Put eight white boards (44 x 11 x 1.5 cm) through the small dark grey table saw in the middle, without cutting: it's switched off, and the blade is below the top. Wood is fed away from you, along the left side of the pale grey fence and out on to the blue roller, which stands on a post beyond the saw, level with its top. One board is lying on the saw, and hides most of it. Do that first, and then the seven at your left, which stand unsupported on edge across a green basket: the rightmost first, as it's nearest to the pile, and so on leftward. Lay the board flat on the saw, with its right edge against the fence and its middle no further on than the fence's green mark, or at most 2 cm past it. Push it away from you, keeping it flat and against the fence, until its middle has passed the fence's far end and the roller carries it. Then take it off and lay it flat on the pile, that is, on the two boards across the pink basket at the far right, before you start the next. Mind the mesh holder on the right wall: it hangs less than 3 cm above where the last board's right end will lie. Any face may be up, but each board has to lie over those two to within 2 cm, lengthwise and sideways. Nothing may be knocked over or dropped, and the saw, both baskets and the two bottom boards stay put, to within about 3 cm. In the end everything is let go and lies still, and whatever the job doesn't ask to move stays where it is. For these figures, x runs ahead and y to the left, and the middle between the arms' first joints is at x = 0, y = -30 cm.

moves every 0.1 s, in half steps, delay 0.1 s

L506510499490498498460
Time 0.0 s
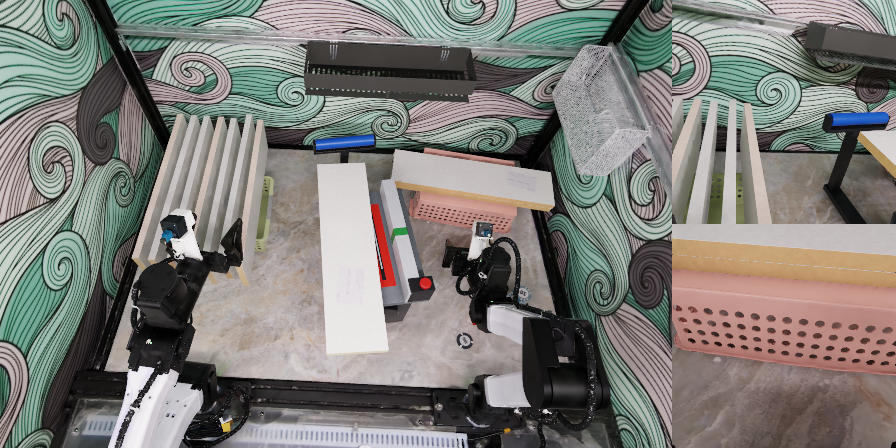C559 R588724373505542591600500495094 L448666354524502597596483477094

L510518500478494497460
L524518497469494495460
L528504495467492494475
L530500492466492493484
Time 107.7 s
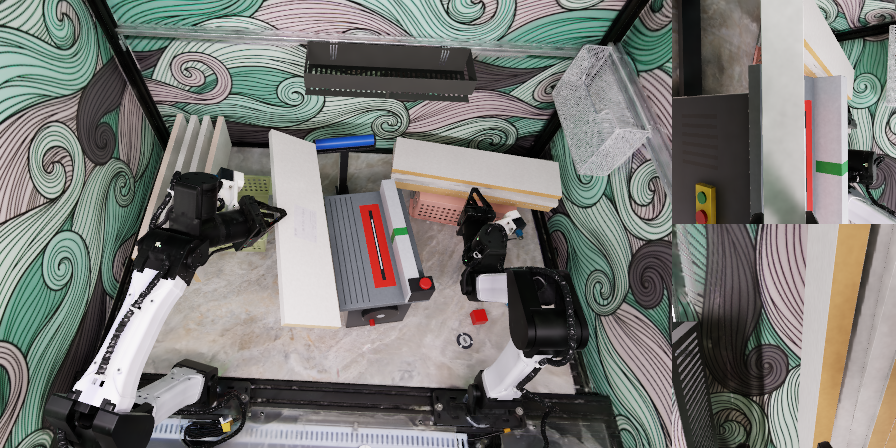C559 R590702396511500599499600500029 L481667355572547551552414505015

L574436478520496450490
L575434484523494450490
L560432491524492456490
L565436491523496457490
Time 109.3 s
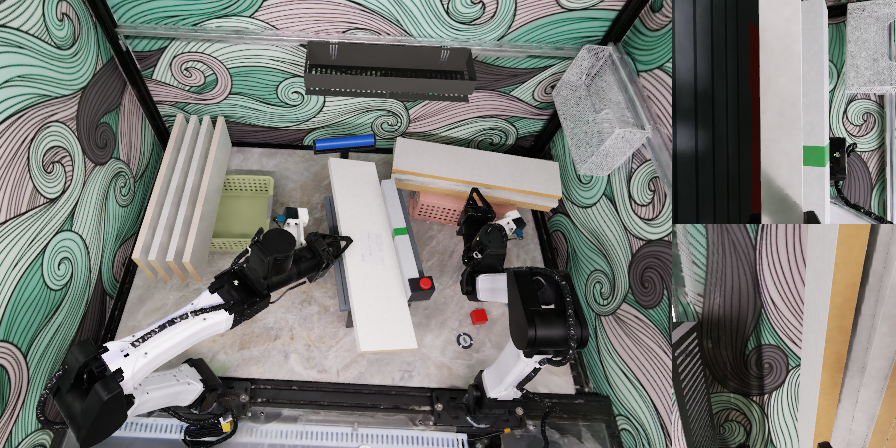C559 R590702396511500599499600500029 L513680349580529553532405503025

L509542494490502546500
L499530492491504552500
L489536488490504556500
L477542484488504560500
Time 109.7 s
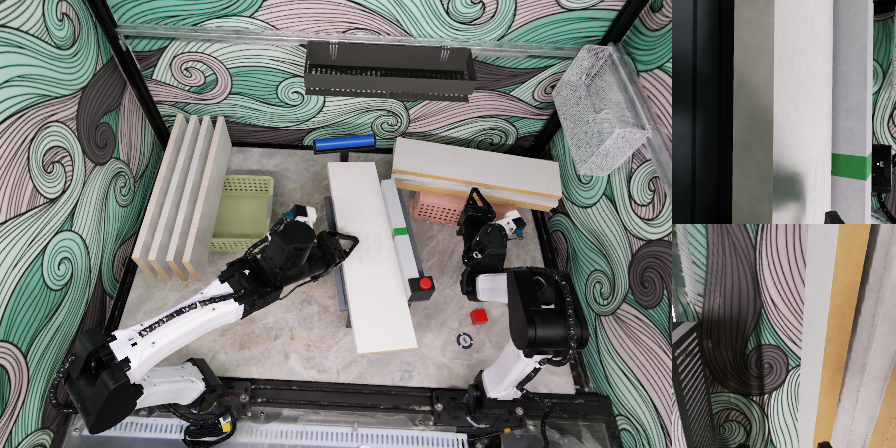C559 R590702396511500599499600500030 L514684349572546552550414507036

L465548480485504563500
L453550477485504567500
L445552474482504571500
L449528465487512567515
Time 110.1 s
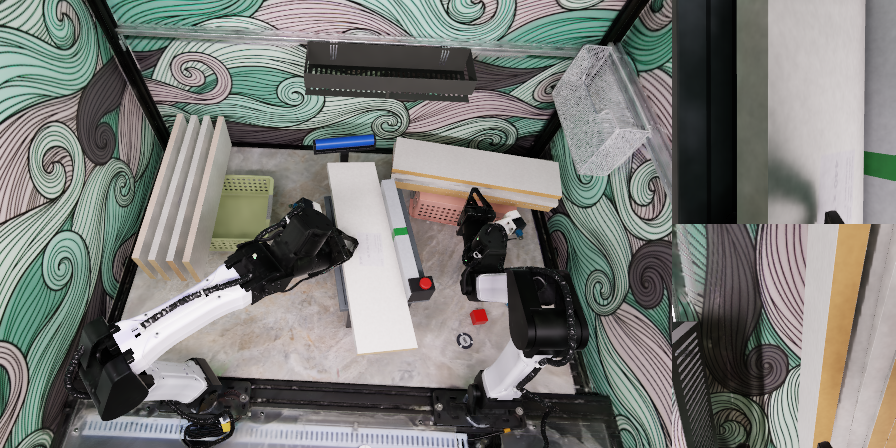C559 R590702396511500599499600500030 L513685349559564549569428509036

L456504455493520563515
L466490444497528557508
L467498438499532553500
L469522432500536556500
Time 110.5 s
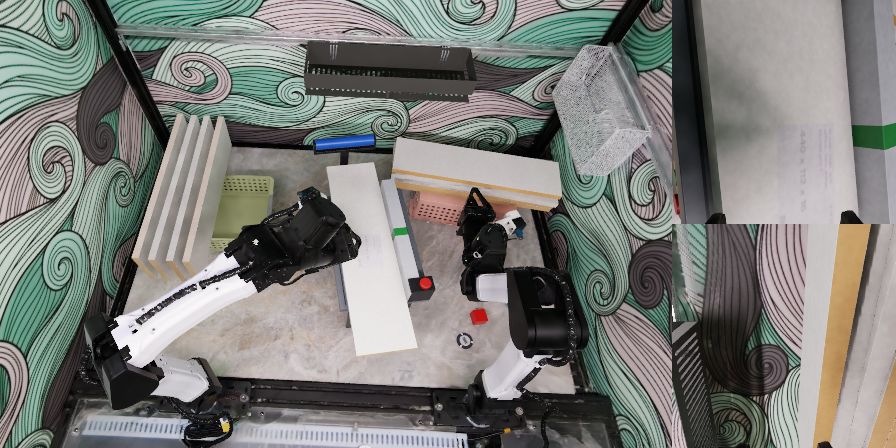C559 R590702396511500599499600500030 L512676344552572547581442499050

L472534429499538558500
L477534428502540557500
L482530429504540557500
L483534427507540556500
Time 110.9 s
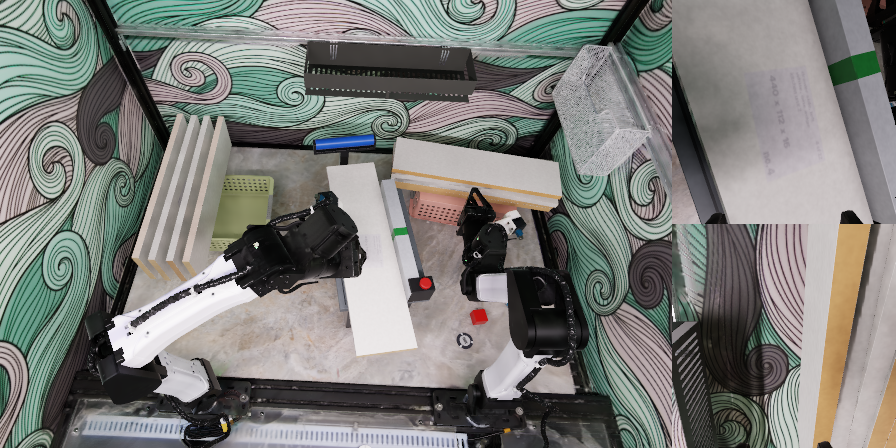C559 R590702396511500599499600500030 L514671335549577541587455479050

L484538425508540555500
L483544427510540556500
L483544427510538556500
L486546429513538555500
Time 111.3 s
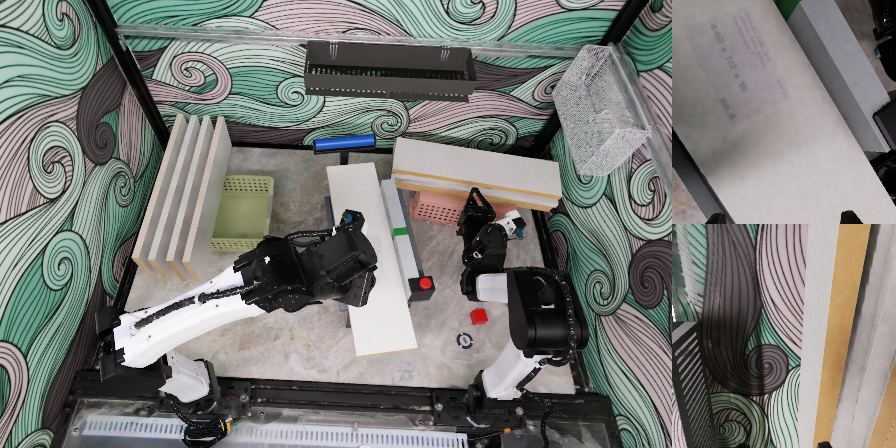C559 R590702396511500599499600500030 L518670322546581536585471456050

L485546431513540555500
L488544433515538552500
L490536437516538547500
L483534459511526540500
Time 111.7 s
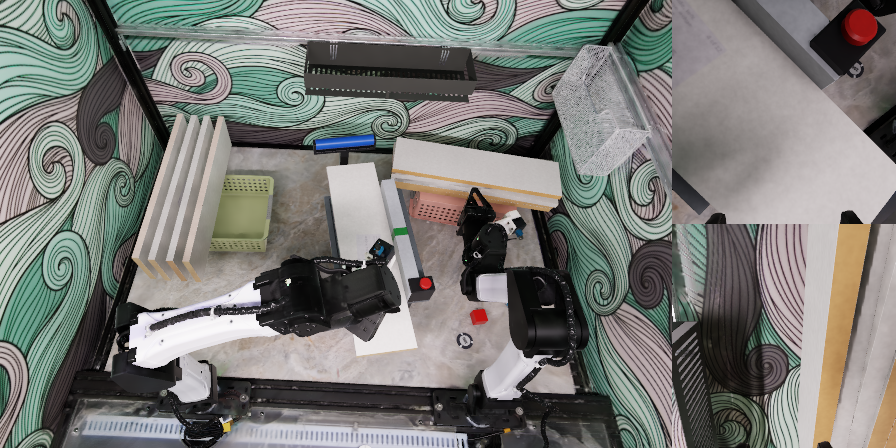C559 R590702396511500599499600500030 L522671310543584533576486436050

L480534466513522538500
L479534471511520537500
L485534470512520535500
L481536475510516534500
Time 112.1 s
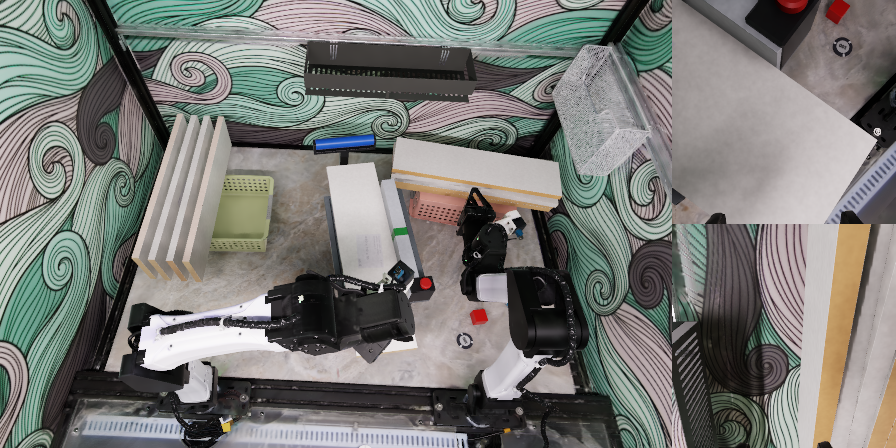C559 R590702396511500599499600500030 L525671303542585532567495426050

L478536482509514533500
L476534488508512530500
L478532487508510530500
L478532487508510530500
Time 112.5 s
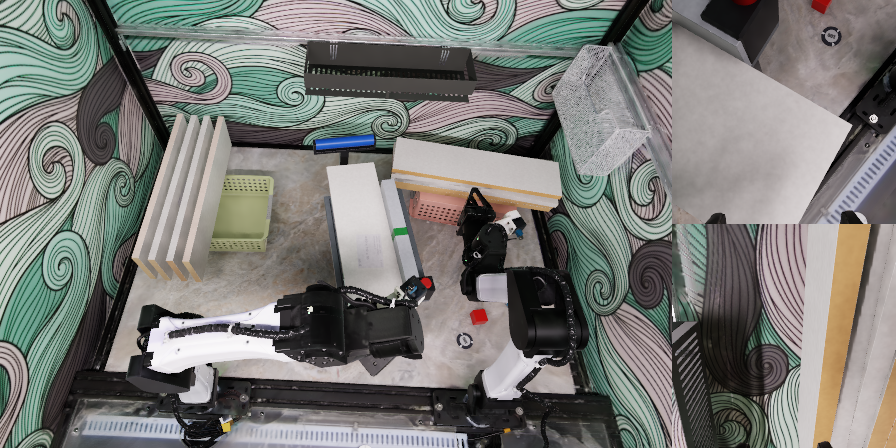C559 R590702396511500599499600500030 L527671299541586531561499421050

L478534487509510528500
L476534488509510528500
L475534490508508530500
L476534496507506529500
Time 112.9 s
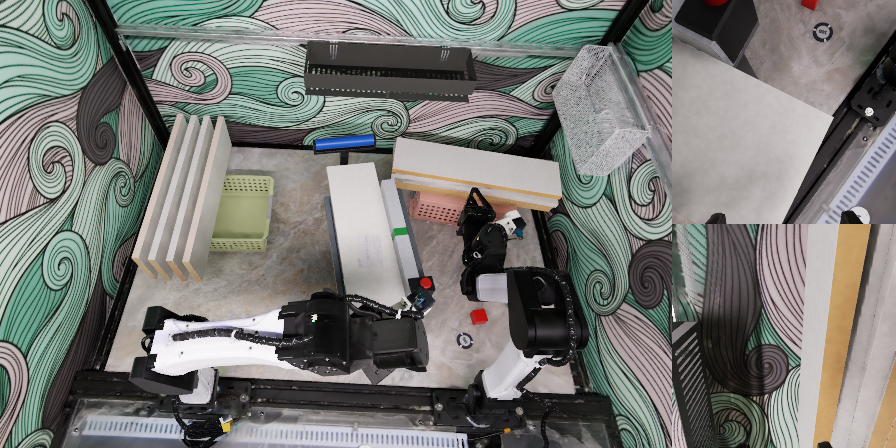C559 R590702396511500599499600500030 L528671296542586531556502417050

L473536501506502526500
L469536503506500526500
L469536503504500525500
L468536504504500525500
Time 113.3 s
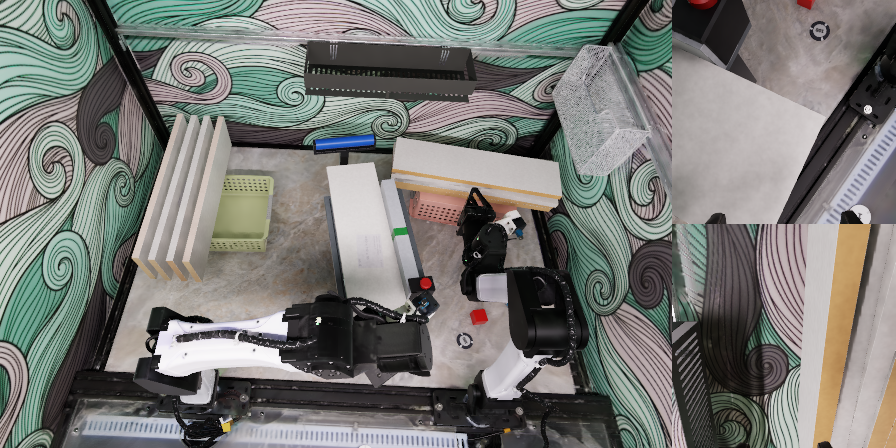C559 R590702396511500599499600500030 L529671295541586531555504416050

L468536504504500525500
L471534504504500525500
L476530503503500519500
L484522501502500514500
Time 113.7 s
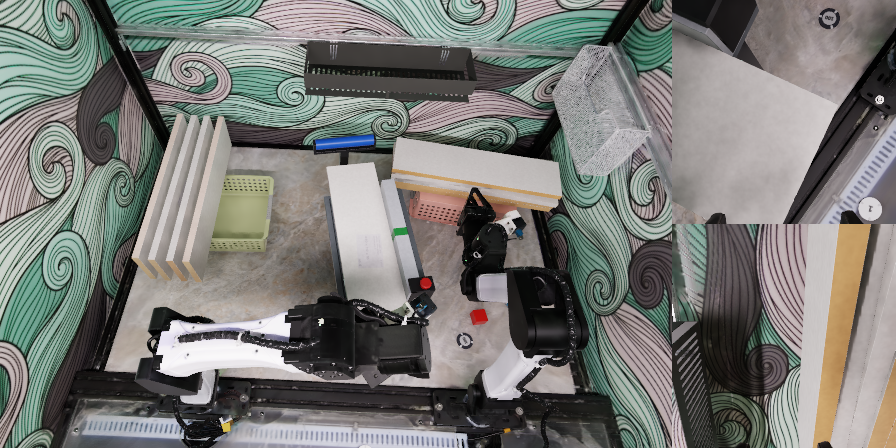C559 R590702396511500599499600500030 L526673295536588532554508417050

L490510500500500507500
L496500499
hold
hold
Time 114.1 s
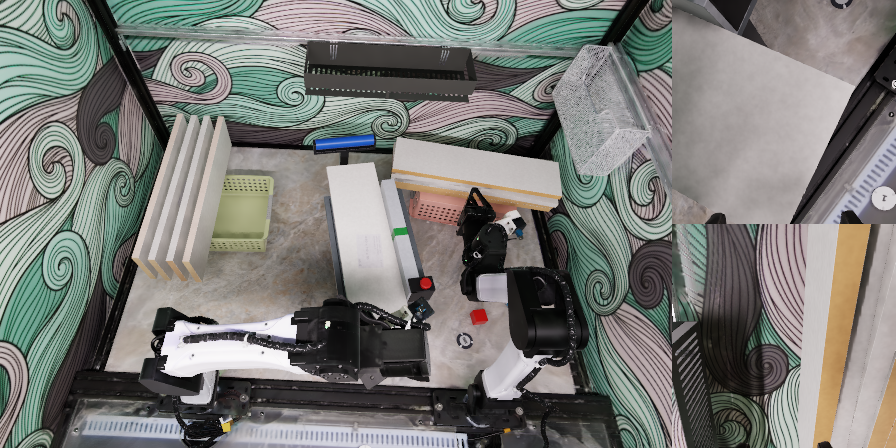C559 R590702396511500599499600500030 L524676295531589533554512417050

L503496500
L503496500
L503496500
L503496500
L503496500
L503496500
L503496500
L509510497506516502500
L513524495511530505500
L511542491516542511500
L506546487518548513500
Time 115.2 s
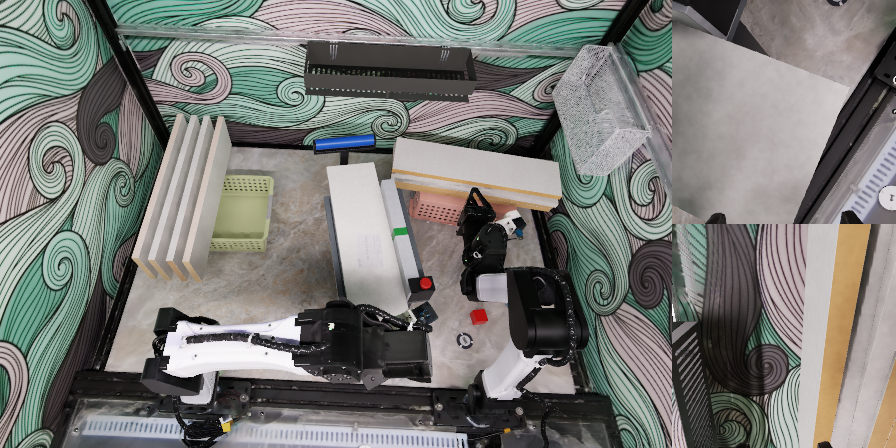C559 R590702396511500599499600500030 L525679295531589533547516413050

R484498501500482500522 L501536496518546510500
R470496501498466499522 L500530507515542506500
R460492501498452499512 L495516521512528501500
R453488501498442499500 L493506531506516499500
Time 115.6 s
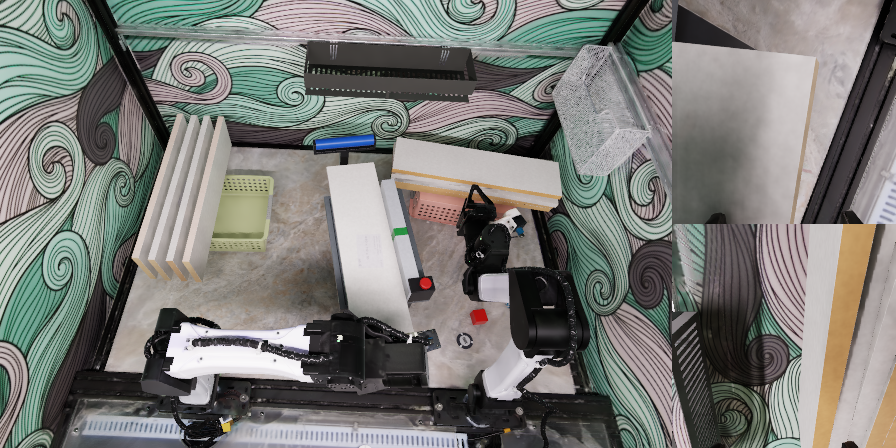C559 R589701396504499600499600501051 L525687294530590533525526407050

R444488503496438499500 L491500540501508498500
R438484505496436499500 L490496539
R433476505498434499500 L488494538
R432476504498436499500 L487490542
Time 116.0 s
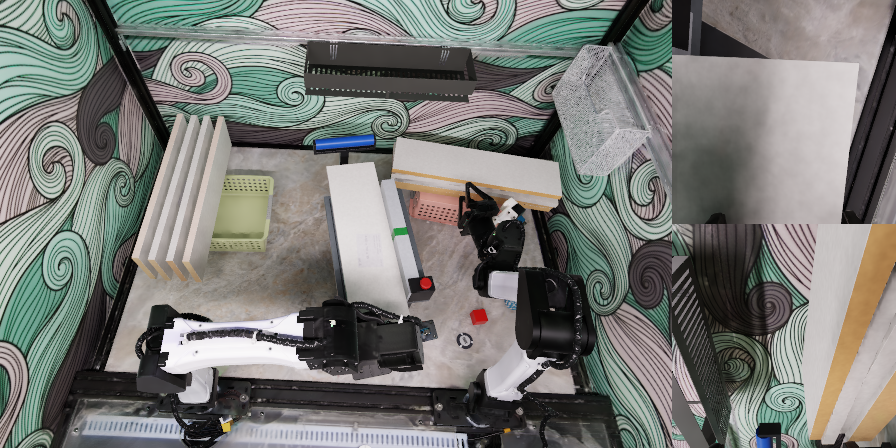C559 R584699396478500597499600500052 L525687300532589532521527406050

R431480501498436499500 L486488559
R431486501496438499500 L485486570
R430494502493438500500 L486486576
R432504504488440499500 L488486577507502497500
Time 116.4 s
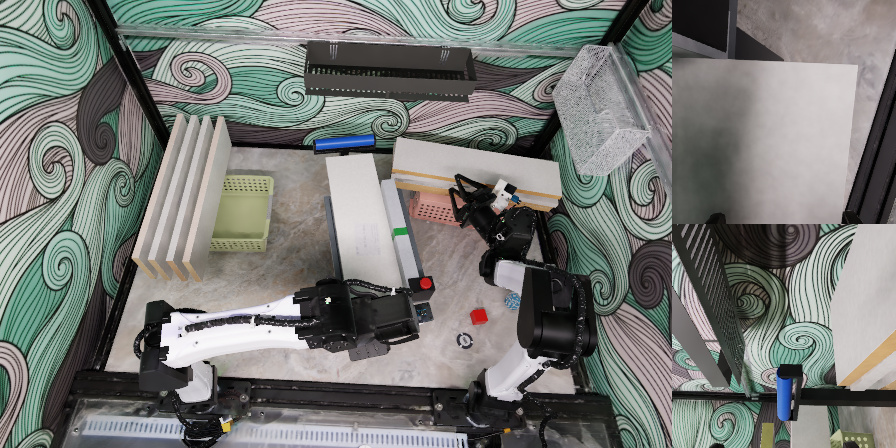C559 R574692397450496587499600504052 L524687308531590530520525405050

R429510504488440499500 L492486575507502497500
R427510503488440499500 L493486573506504495500
R424512501488440499500 L497486574506502495500
R420510500488440499500 L499486575505502493500
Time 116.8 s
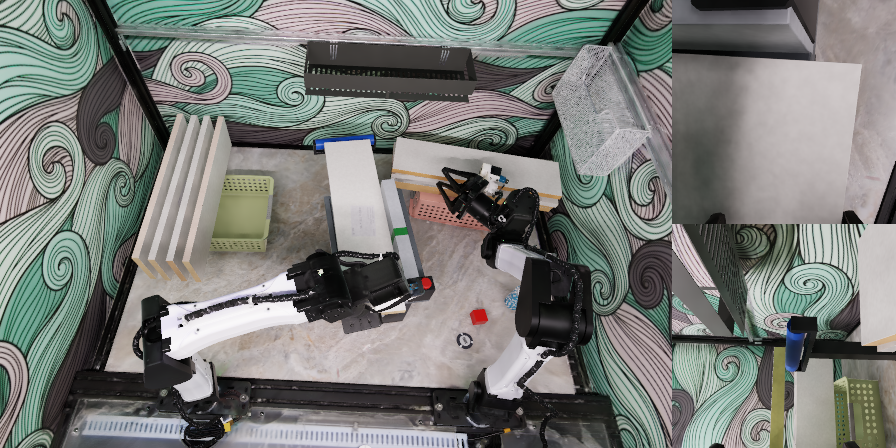C559 R566689399429497570499600503052 L521687319530590531520525405050

R415510497488440499500 L503486576505502493500
R416512498488442499500 L505488577505502493500
R418514499488446499508 L505490577506502495500
R418516502488448499508 L505490577506502495500
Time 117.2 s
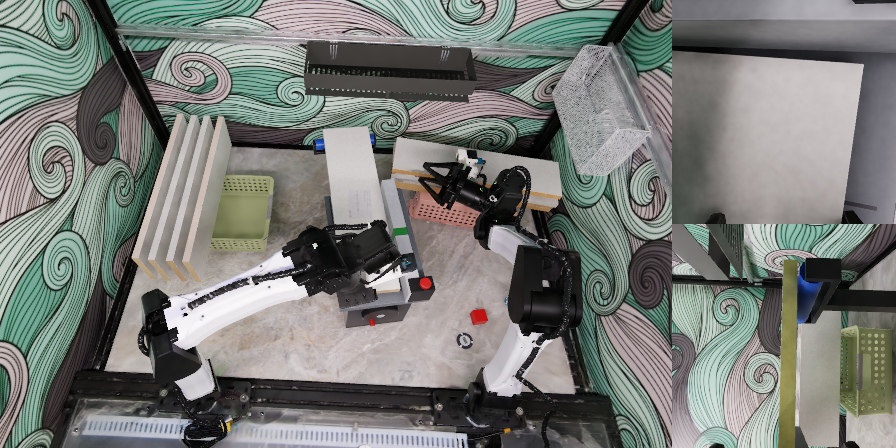C559 R553686399412498548499600503053 L519686330530590531521525405050

R417518500488456499505 L502490577506502495500
R417520500488462499500 L502490577505502493500
R417522503488460499500 L501490579505502493500
R418522509491458499500 L501490579505502496500
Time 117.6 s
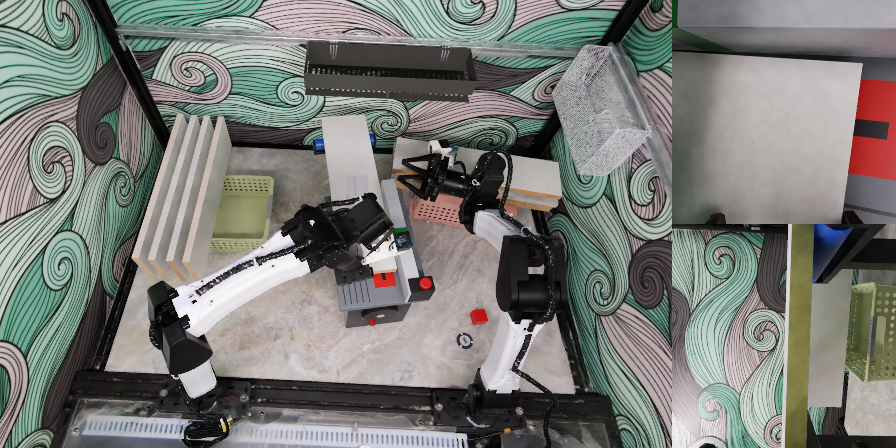C559 R540685399404498527499600503060 L518686340530590531521525405050

R426522515491462499500 L502492570505500496500
R433524512490468498500 L500492559505500496500
R445524508487478498488 L498486535
R454524507488488499488 L497480518502498497500
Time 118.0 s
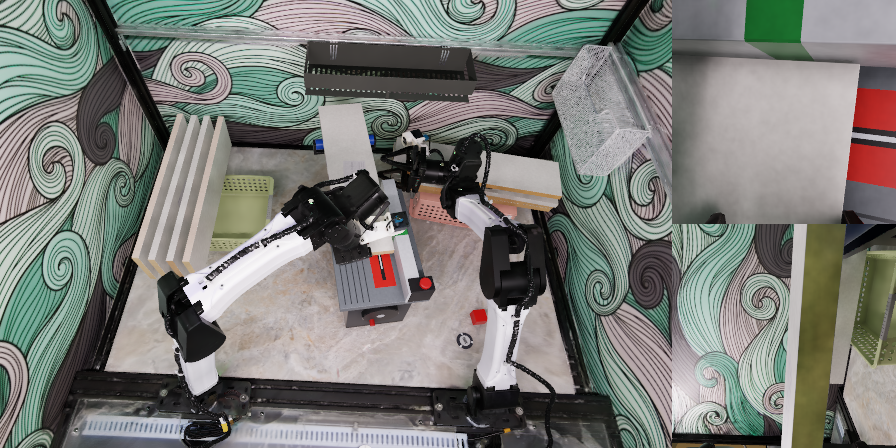C559 R529684401400498510498600504057 L518686350530590531521526406050

R471526507488494499493 L497466500
R483526507488496499500 L499458492
R492522511488498499500 L499458484
R495520511490498498500 L497472481
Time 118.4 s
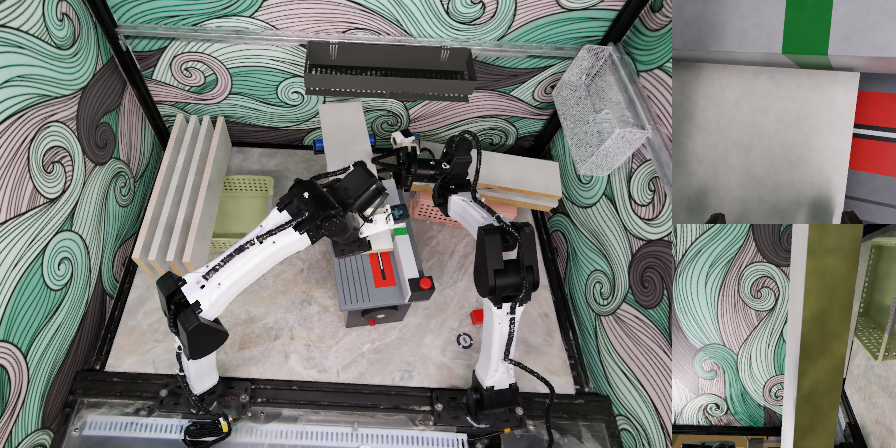C559 R525685401400498506498600504048 L518680351532588534522528406050

R495522511490500498500 L498486479
R496522509490500498500 L497494481496498502500
R495522507491500499500 L497494483
R495518504494498501500 L499490484
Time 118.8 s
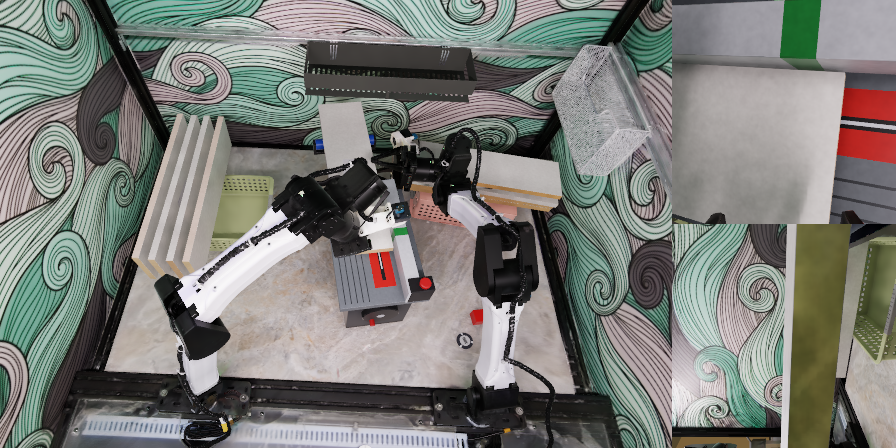C559 R525686402400499506499600501048 L517676349532588534521528406050

R496506502 L499484484
R497496500 L500484486
R498488499 L501494488
R500488497 L501502491494496501500
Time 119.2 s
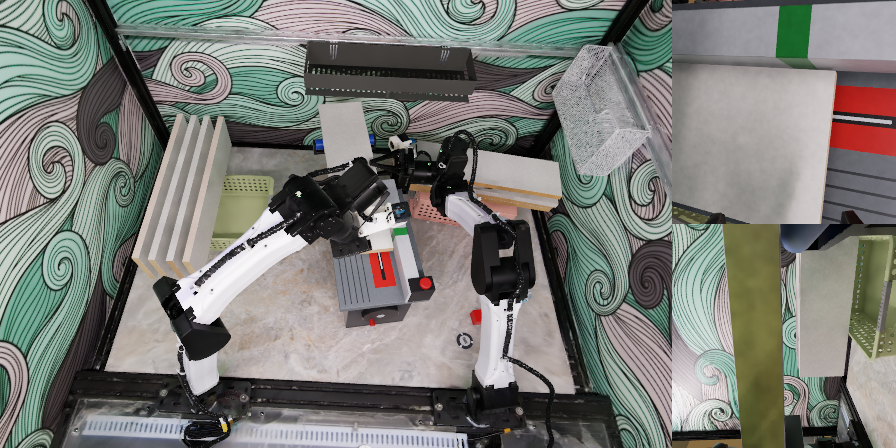C559 R524689402400499506499600497048 L517673347532588535521529407050

R500492497 L502506494494496501500
R500494497 L501506496
L501504496
L502502497
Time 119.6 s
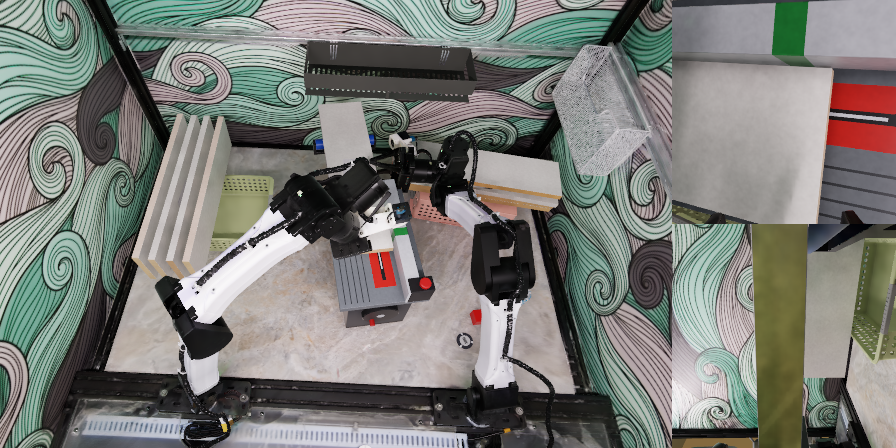C559 R524688402400499506499600499048 L517673347531589534521528406050

L502502497
L502502497
hold
hold
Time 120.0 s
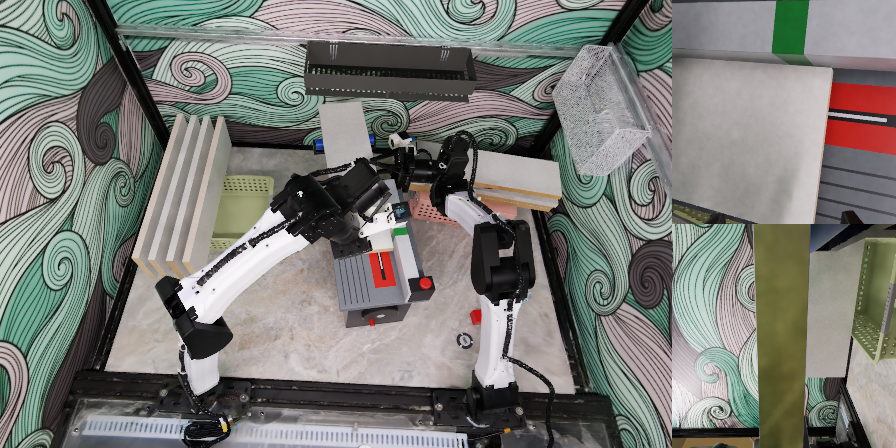C559 R524688402400499505498600499048 L517674347531589534522527406050

hold
R501500498498500499460
R501500498498500499460
R501500498498500499472
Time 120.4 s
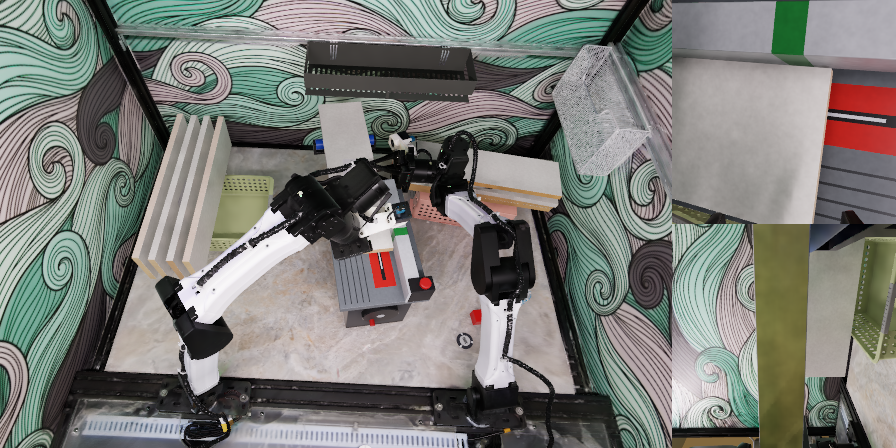C559 R524688402400499505499600499022 L517674347531589533523527407050

R500500500500500500485
R500500500500500500485
R500500500500500500485
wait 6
R498478499
R496458499
R494446498
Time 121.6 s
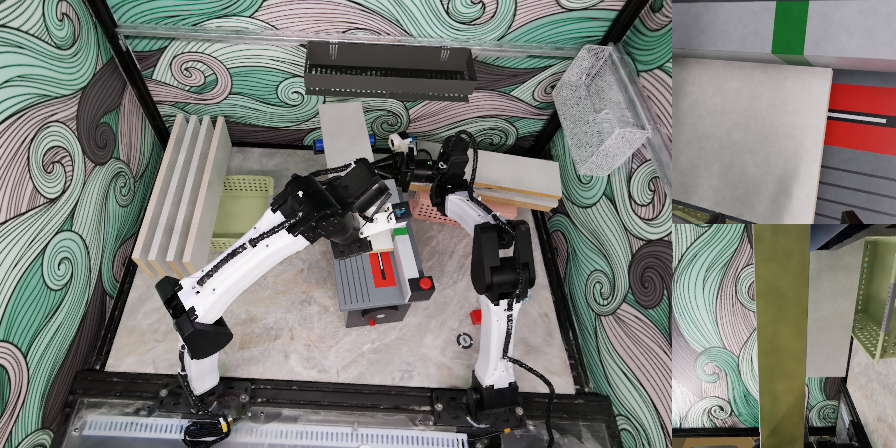C559 R524688402400499505499600499015 L517674347531589533523527407050

R490434498
R491438496
R493440495506500502490
R497444493509500501490
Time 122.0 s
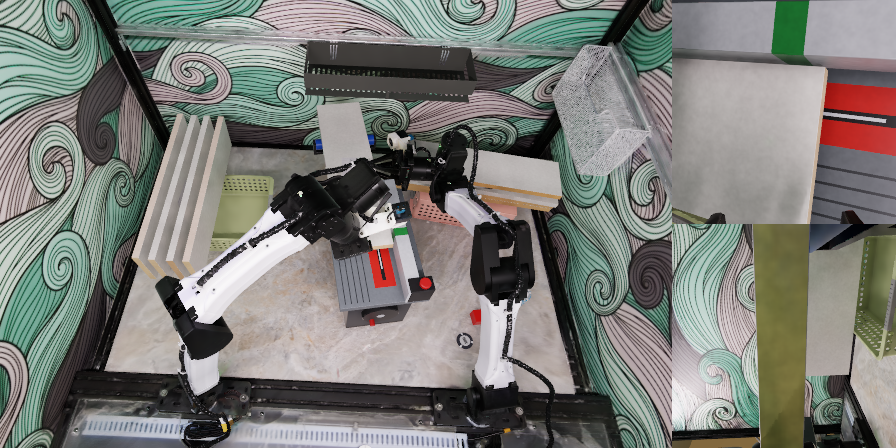C559 R523687403400500505499600495015 L517674347531589533523527407050

R497444493509502501490
R497444493510502502490
R497444493509502501490
R497446493510500502490
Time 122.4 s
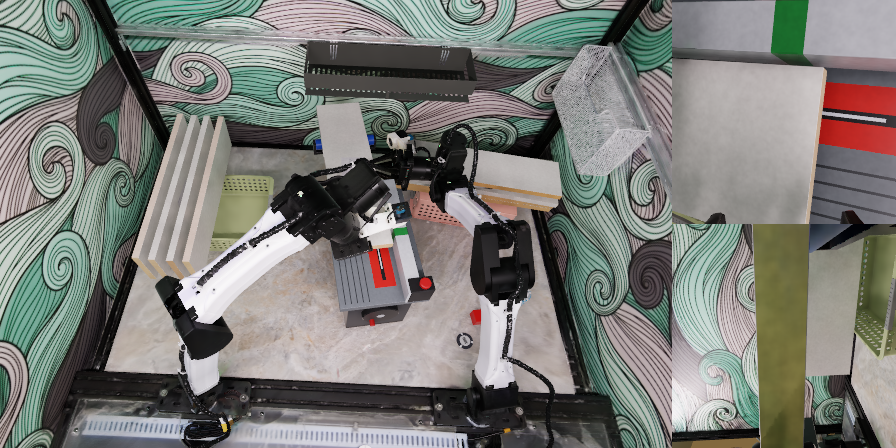C559 R523686403400500505500600494015 L517674346531589533523527406050

R499448494513500502490
R502456497515500503490
R504466498513502502490
R504482501510502502490
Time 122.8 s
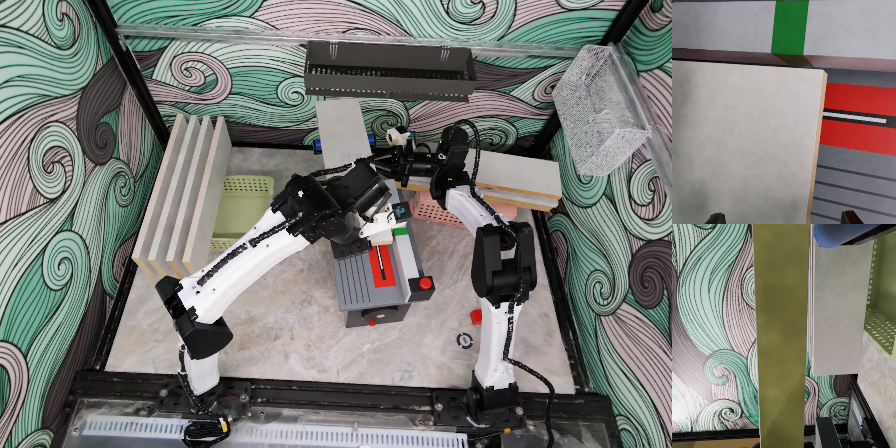C559 R522681402400499505499600495015 L517674347531589533523527407050

R503494502509500501490
R503502502
R502506504
R500508503
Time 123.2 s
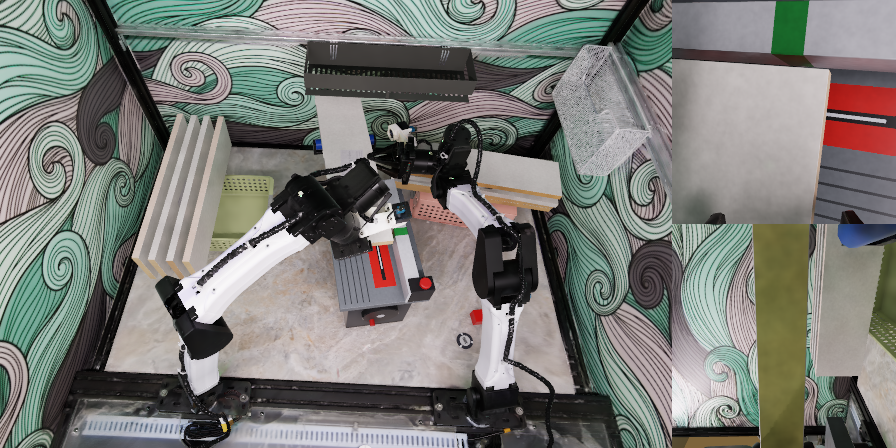C559 R522679402400498505498600499015 L517674347531589533523527407050

R500510503
R500510503
R500510503
R499512502
